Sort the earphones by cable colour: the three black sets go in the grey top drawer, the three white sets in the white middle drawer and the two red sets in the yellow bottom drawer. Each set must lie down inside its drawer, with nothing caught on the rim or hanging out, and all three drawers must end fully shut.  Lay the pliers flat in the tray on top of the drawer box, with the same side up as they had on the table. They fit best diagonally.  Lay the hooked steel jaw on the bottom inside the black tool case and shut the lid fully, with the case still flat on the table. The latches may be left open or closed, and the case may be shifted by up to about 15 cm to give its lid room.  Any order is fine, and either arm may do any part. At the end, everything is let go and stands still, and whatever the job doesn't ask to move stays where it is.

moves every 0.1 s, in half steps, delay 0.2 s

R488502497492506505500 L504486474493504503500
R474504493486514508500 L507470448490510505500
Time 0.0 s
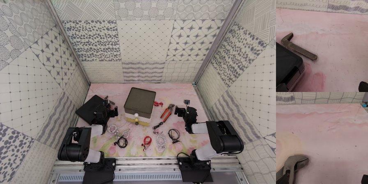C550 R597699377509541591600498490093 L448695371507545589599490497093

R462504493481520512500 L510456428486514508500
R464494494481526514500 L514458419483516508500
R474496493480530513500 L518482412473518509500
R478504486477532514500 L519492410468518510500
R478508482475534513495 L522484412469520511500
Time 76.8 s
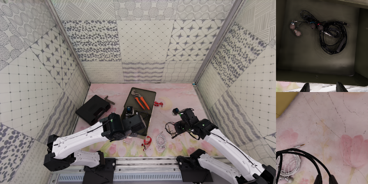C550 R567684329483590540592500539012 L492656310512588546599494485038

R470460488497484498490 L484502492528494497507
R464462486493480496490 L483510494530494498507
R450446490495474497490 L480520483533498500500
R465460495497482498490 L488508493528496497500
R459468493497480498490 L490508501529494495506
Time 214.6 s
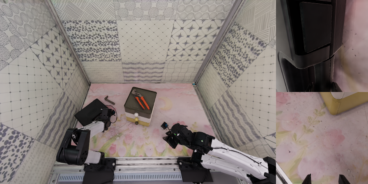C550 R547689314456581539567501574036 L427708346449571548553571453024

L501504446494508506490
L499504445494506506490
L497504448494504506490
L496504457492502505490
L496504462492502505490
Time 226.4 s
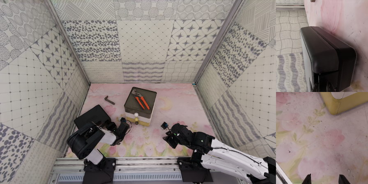C550 R547689314456581539567501574036 L444704341435529571520596479011

L517526473486504496500
L513516475491500499500
L512490481503496502500
L510472480514492509500
L503472483514494509500
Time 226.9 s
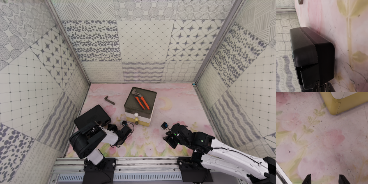C550 R547689314456581539567501574036 L447709337438536570521593471011

L496472488512494510500
L489474491511496509500
L492476497511496509500
L496476500511498509500
L499476502509500508500
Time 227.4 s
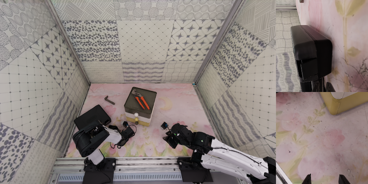C550 R547689314456581539567501574036 L448708335437535569522594474011

L501478503507500507500
L501484503506500506500
L501490503
L502496501
hold
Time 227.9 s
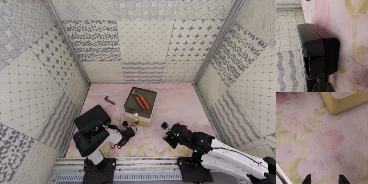C550 R547689314456581539567501574036 L448705335435529570519596478011

hold
hold
hold
L500496500509494486507
L501490498516488475507
L501486498524482466513
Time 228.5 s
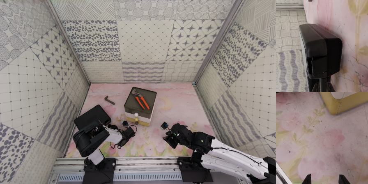C550 R547689314456581539567501574036 L448705335435528570519596479013

L499484497528480459509
L499484494529478454512
L495486492528478452508
L497488493528476452512
L497492493528476452509
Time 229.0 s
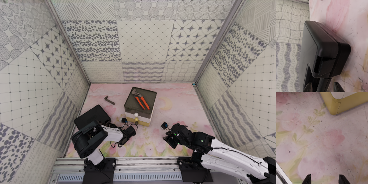C550 R547689314456581539567501574036 L449701336434530569541591500033

L496496495525476452513
L495496497525476452509
L494498498527476451513
L494498501528476452509
L495500504528476452514
